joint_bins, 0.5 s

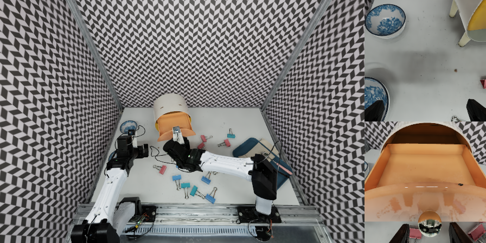R joints 66 109 86 -15 48 28, 320 100 205, 88 17 -43, 21 -98 4, 46. L joints 3 55 39 -28 0 0, 295 322 154, 71 4 -71, 6 -100 0, 93. Camera -103 64 880, 63 1 -78, 1 -100 -1

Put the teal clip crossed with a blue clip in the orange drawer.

137 103 113 107 133 142 126 119 124 126 126 126 127 232
